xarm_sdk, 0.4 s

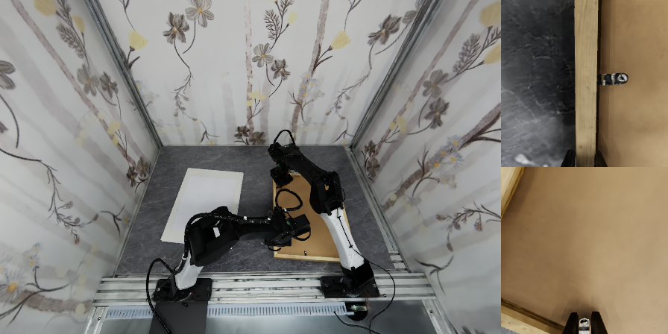R 451 -94 27, 0 -1 -100, -86 -52 1, 7. L 178 -47 29, 25 -2 -97, -8 -100 0, 13. Camera -137 74 880, 64 -2 -77, -2 -100 1
right.set_servo_cartesian([450.6, -93.8, 27.0, 179.6, -0.3, -58.9])
right.set_gripper_position(68)
left.set_servo_cartesian([177.9, -47.0, 28.7, -179.9, -14.7, -4.7])
left.set_gripper_position(118)

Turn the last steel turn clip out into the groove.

right.set_servo_cartesian([447.3, -94.4, 26.2, 179.7, 0.4, -91.2])
right.set_gripper_position(0)
left.set_servo_cartesian([177.9, -47.2, 28.7, -179.9, -14.7, -4.7])
left.set_gripper_position(0)
